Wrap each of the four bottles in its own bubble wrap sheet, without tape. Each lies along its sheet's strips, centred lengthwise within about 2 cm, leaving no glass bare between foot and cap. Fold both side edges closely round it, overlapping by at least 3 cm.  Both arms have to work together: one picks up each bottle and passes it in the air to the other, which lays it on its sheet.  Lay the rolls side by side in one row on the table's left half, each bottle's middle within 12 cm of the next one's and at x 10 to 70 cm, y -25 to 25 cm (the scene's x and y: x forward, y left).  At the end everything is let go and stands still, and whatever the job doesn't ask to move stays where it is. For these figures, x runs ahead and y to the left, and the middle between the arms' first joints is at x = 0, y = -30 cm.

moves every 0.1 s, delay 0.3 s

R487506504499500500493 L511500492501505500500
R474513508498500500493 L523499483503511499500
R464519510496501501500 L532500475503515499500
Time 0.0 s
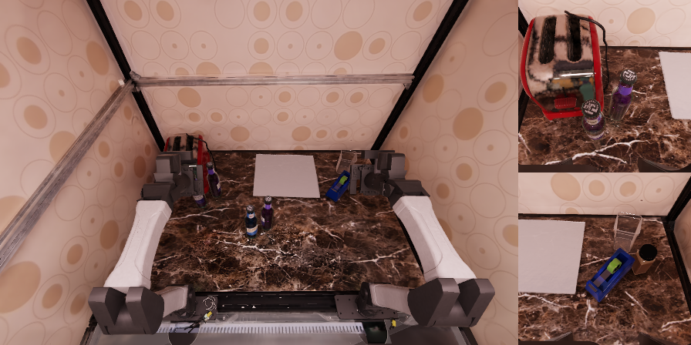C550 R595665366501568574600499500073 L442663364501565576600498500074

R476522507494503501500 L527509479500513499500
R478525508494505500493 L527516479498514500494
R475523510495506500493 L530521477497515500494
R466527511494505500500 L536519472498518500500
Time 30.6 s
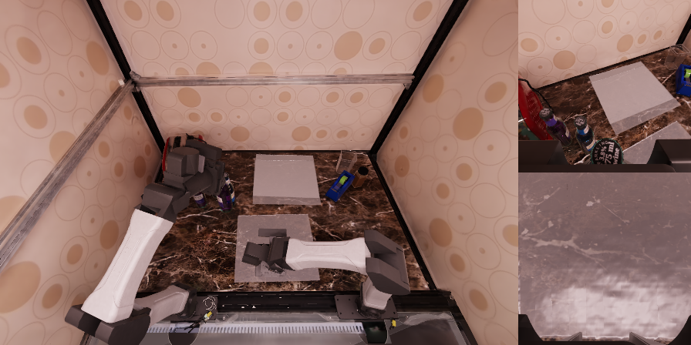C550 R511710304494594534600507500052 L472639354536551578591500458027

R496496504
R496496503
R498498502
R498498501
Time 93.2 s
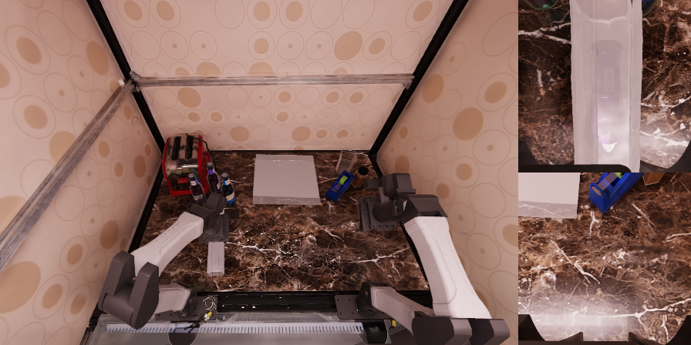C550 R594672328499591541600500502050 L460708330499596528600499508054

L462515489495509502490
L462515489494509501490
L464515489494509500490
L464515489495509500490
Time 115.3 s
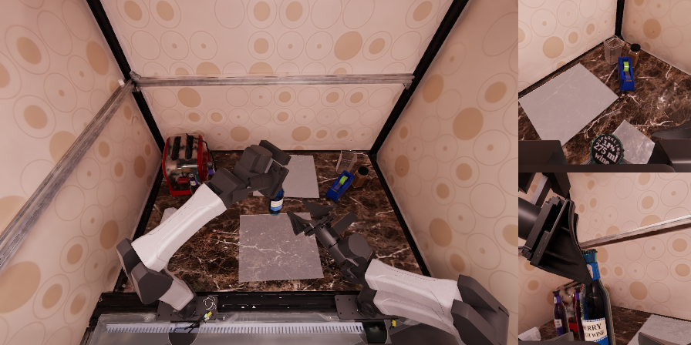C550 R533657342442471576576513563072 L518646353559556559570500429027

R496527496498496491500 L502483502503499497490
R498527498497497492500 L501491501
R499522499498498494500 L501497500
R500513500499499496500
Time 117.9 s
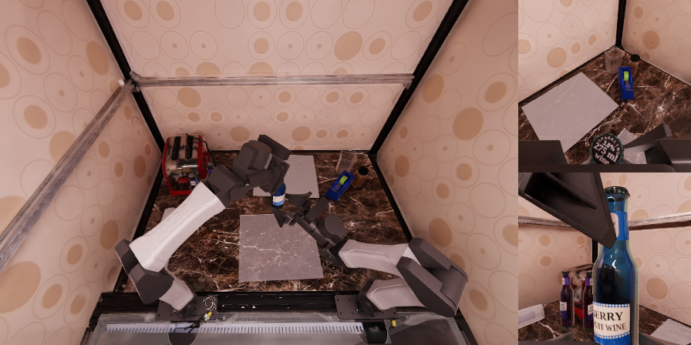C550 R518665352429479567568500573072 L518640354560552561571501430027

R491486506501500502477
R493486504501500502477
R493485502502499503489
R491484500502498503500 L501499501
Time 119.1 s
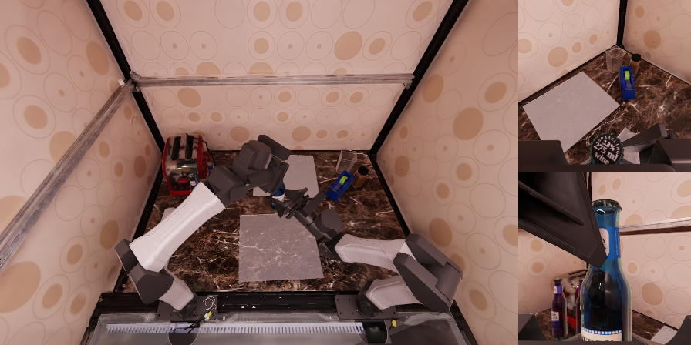C550 R517661356432477569571501570046 L518640354559552561572501430027

R496496496
R496496496
R496496496
R496497496
R496496496
R497497496
R497497496
R497497496
R497497497
R497497497
R497497497
R497497497
R497497497
R498497497
R498498497
R498498497
R498498498
R498498498
R498499498
R498498498
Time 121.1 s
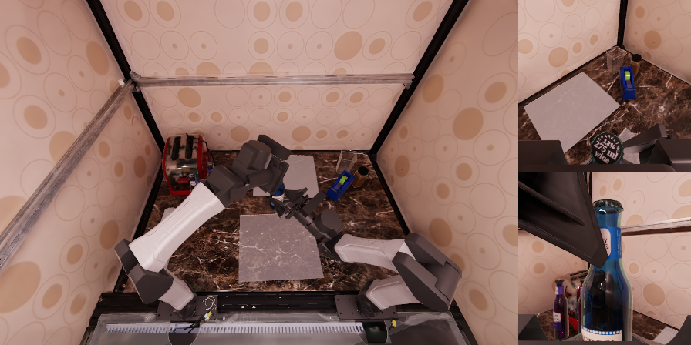C550 R516661356431477569570501571046 L518640354559552562572501430027

R498499498
R499498498
R499499498
R498499498
R498499498
R499499498
R499499498 L500502500500500500514
R498499498
R498499498 L500502500
R509499509499506500490 L494512497497499504486
R522498525498515502490 L493513498497498505487
R525498529498518502490 L494510499498498504500
R524498529498518502490 L494510499498498504500
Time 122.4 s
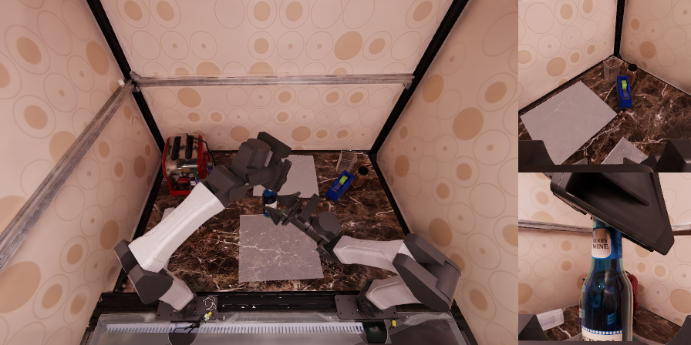C550 R509661348420477555557499582045 L520637355563547562570500429035

R523498528497518503490 L495509499498499503500
R521497525497517504490 L497507500
R518497521497516504490 L498506500499500502527
R516497518497514504490 L498506500499500501527
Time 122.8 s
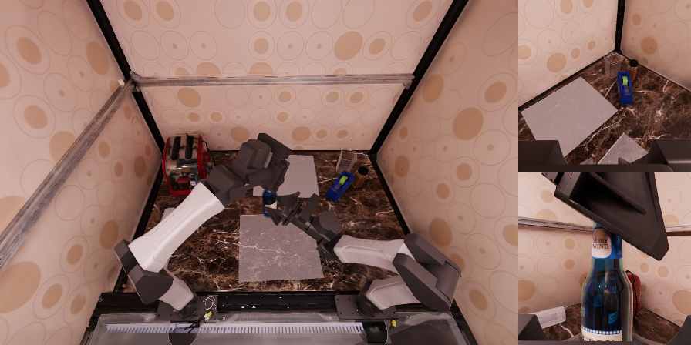C550 R510661349419478555557497582045 L519638354561549562571500430028

R510497511498510503490 L500503501500500500515
R502498501499504501490
R497498497 L501498502
R496497496 L501498502
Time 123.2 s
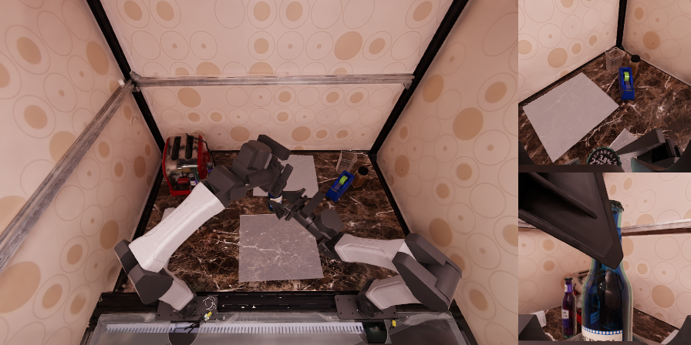C550 R515661355428477566567500574045 L518640354560552561571501430057

R495497494501497500490 L500498501
R496497494501497500490 L489486490
R497498495 L478474479
R498498496 L470470471499498500500
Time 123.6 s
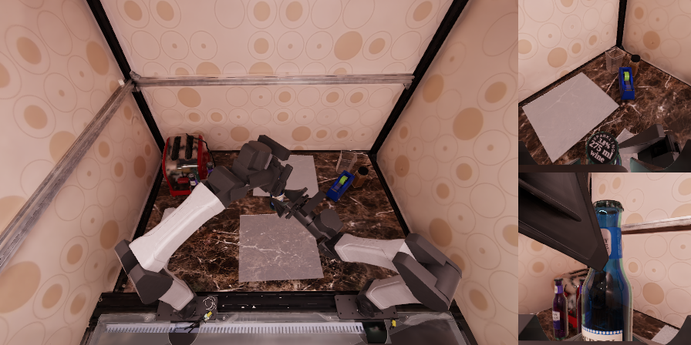C550 R516661356431478569571501571045 L518640354560551561571501430056

R499498497 L470464471500496498500
R499498498 L470487472496490499500
R499499498 L471513474491485501500
R500509494491503496490 L470537474485481504504
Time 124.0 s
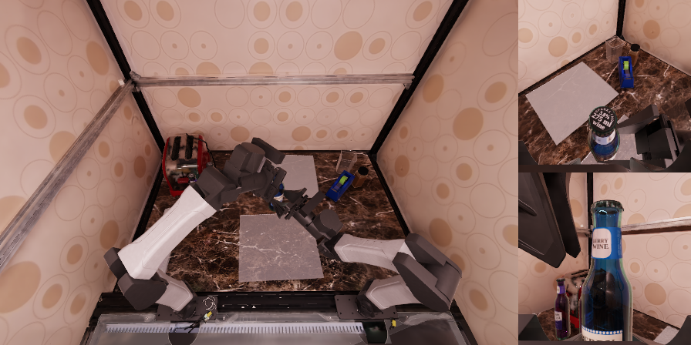C550 R515661356431478569570501571045 L511638347557557559572500430056

R501518489482507491490 L469553476481478507500
R504519487477511491490 L470555477481477507505
R508511491477516493490 L469551476482477507500
R510506496477519494490 L468548474483477506500
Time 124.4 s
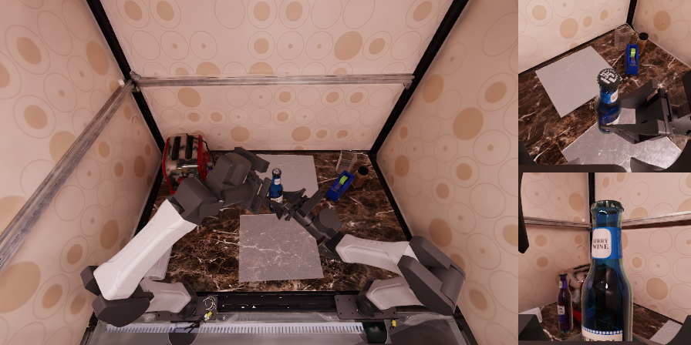C550 R515665353429487569569502572045 L500641336549564560580496439058

R510507497477520495490 L469547474483477506500
R509510497477521495490 L470548474483477506505
R509513496477521494490 L470549474483477506505
R507516495476521493490 L469549474483476506505
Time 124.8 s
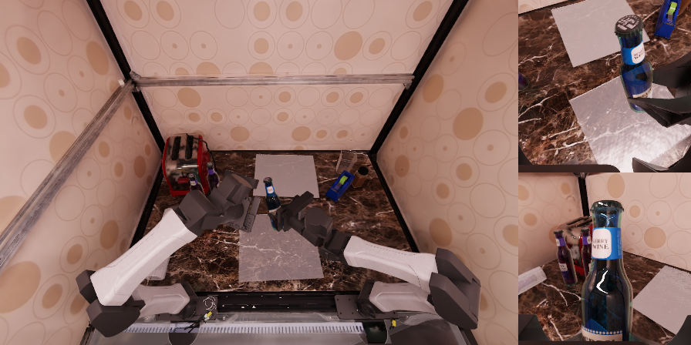C550 R515674346436522574576508564045 L489660327529580552591494459061

R504522496475520492490 L469549473483476506500
R503529495474520490490 L468548474483476506500
R502532493474520489490 L468548473482477507500
R501532492474519489490 L480531481487484504500
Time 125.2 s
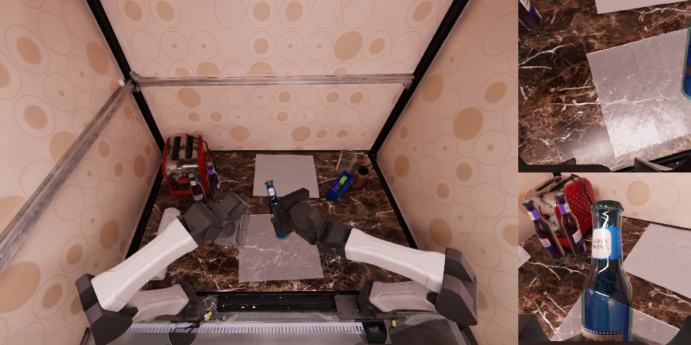C550 R518677341452550572586513548045 L479677317512591540598496480067

R501532491474519489490 L492514490493490501500
R500533490474518489490 L501502497498495499500
R501535488473517488490 L501500498499496499500
R502538487472517487490 L500501499498497500500
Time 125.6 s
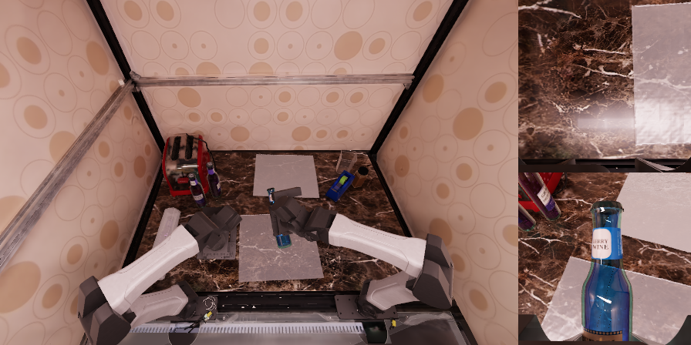C550 R520684336473576559595511530045 L469690309498597526600502500068

R504539486470517486490
R505531492479513490490
R504524496488509494490
R506516498494505495490
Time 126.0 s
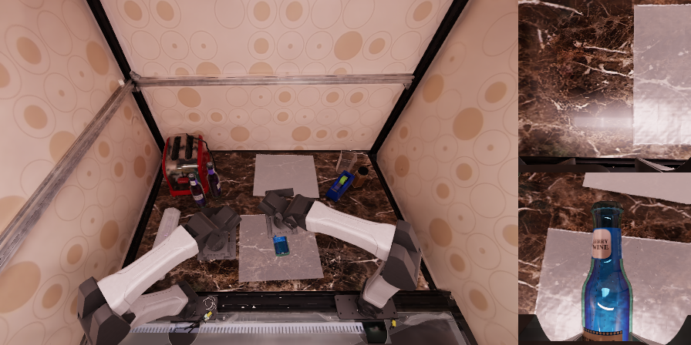C550 R520691330491592537599504514045 L470690309498597526600501503068

R508514499495504495490
R510516499495503494490
R511517499495503493490
R509516500496502493490
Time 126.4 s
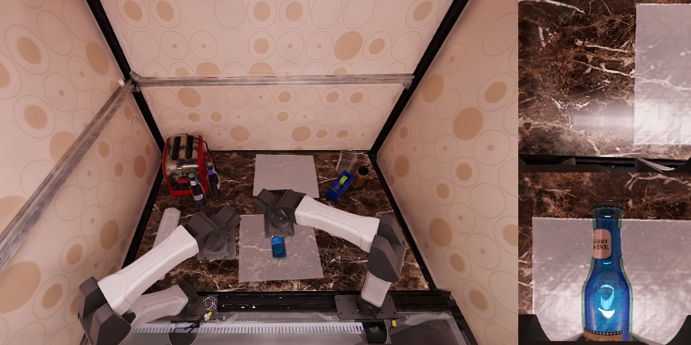C550 R519693329494596528600504507045 L469691309498597525600501504068

R506512499498502495490
R504505500
R503501500
R503501500
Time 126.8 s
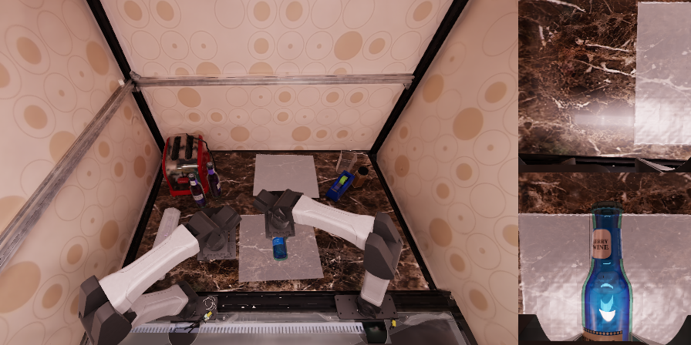C550 R520697329499597524600500505045 L469691309497597524600502504068

R503501500
R503501500
R503501500
R503501500
R502501499
R502501499
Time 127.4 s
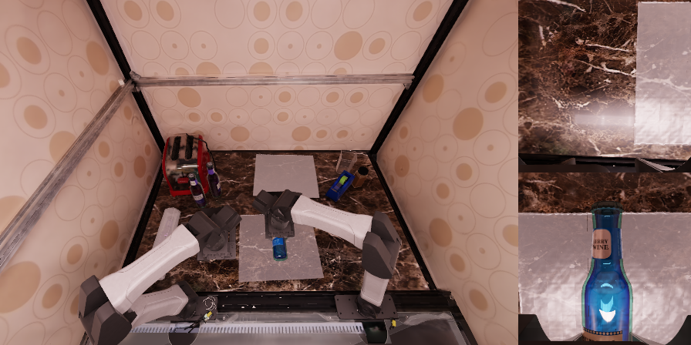C550 R520697329500597524600499504045 L469691309497597524600502504068

R502501499
R501501499
hold
hold
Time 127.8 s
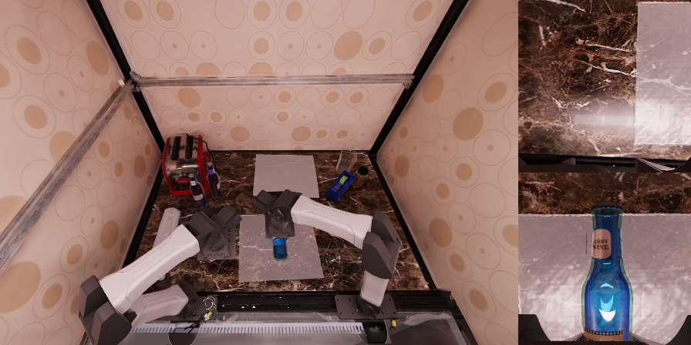C550 R521697329501597525600499503045 L469691309497597524600502504068

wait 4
R501512497
R502524495
R502521495
R501517495
R497514498
R496515497
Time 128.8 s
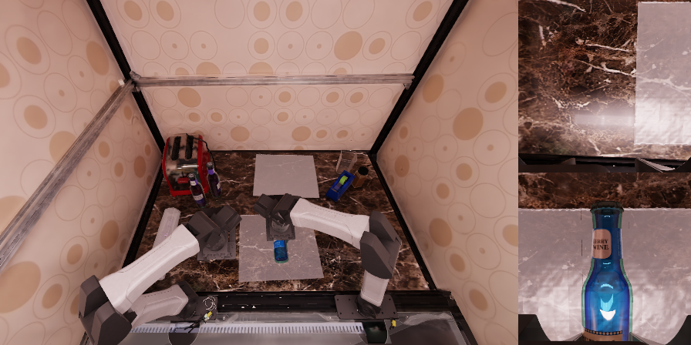C550 R522703328502597524600497503045 L469691309497597524600502504068

R498512496
R496510496
R496509497
R495509498
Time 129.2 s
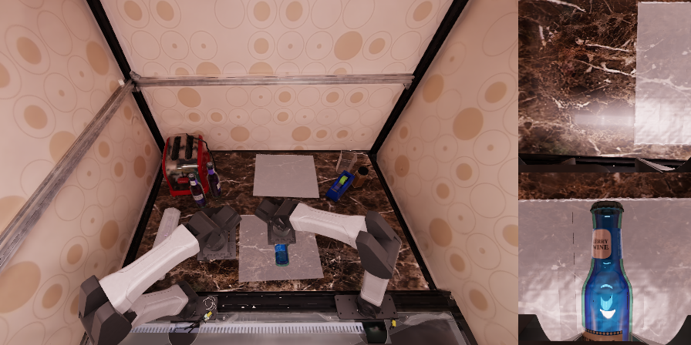C550 R523709327502597524600497503045 L469691309497597524600502504068

R496508498
R496508498
R496510498
R496509498
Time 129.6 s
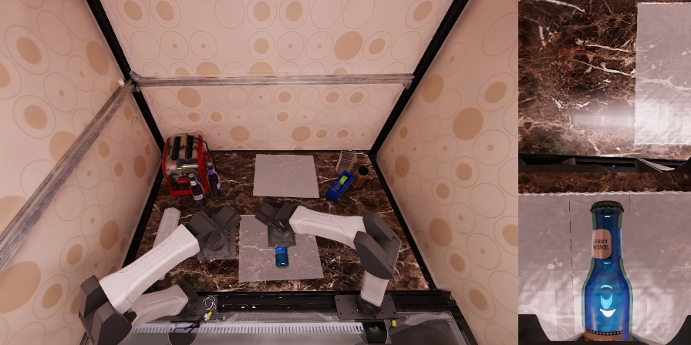C550 R523712327502597524600498502045 L469691309497597524600502504068

R497507498
R496506499
R496505499
R496505499
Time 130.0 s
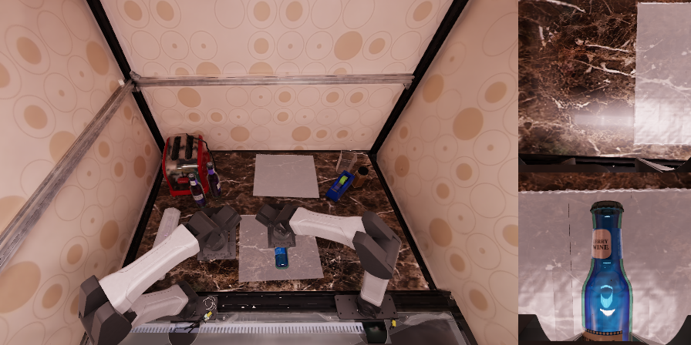C550 R523713327501597525600498502045 L469691309498597524600502504068

R496505499
R497504499
R498503499
R499501500500500500524
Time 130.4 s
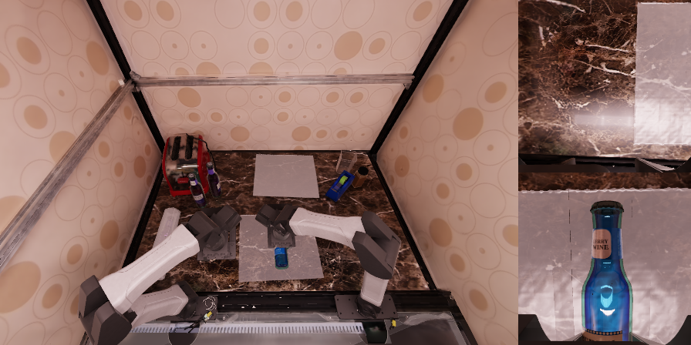C550 R523714327501597525600499503045 L469691309498597524600502504068

R499500500500500500524
R499500500500500500520
hold
hold
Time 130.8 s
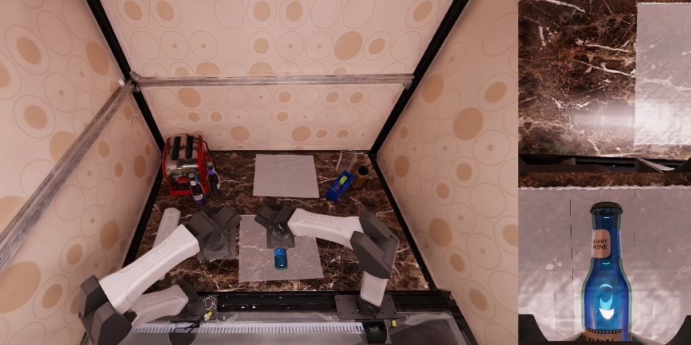C550 R523714326501597525600498503058 L469691309498597524600502504068

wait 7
R498490500501500503500
R497480501503499506500
R499469502504499508500
R502458503504499509500
R514460509503499506500
R523467514501499504500
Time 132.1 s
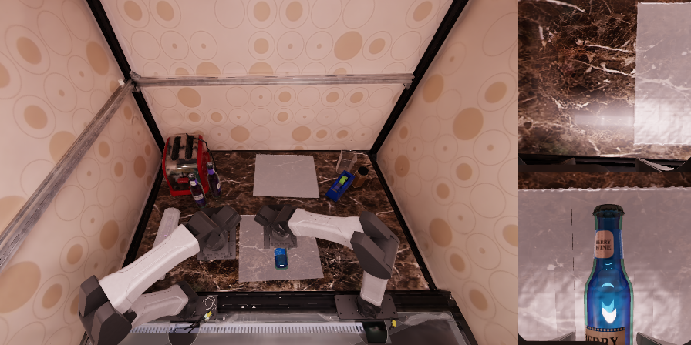C550 R522713327500597526600499503069 L469691309498597524600502504068

R533479520499499501500 L514506502
R537488522499498500500 L527512504
R534493518499496500500 L533514506
R536497515498495499500 L536514506
